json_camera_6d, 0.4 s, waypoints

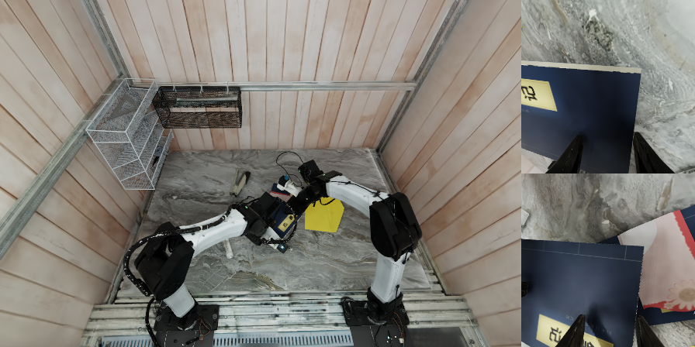R 113 139 924, -52 50 70, 55 -43 72, 47. L 14 220 866, 23 40 89, -62 76 -19, 47. Camera 876, -1 -64 -77
{"right": {"position": [0.113, 0.139, 0.924], "rotation": [-0.656, -0.753, 0.049, 0.548, -0.431, 0.717], "gripper": 0.047}, "left": {"position": [0.014, 0.220, 0.866], "rotation": [0.749, 0.511, -0.421, -0.623, 0.760, -0.186], "gripper": 0.047}}

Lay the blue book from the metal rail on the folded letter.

{"right": {"position": [0.121, 0.136, 0.944], "rotation": [-0.663, -0.742, 0.095, 0.528, -0.374, 0.762], "gripper": 0.047}, "left": {"position": [0.033, 0.194, 0.888], "rotation": [0.729, 0.523, -0.442, -0.633, 0.761, -0.143], "gripper": 0.047}}
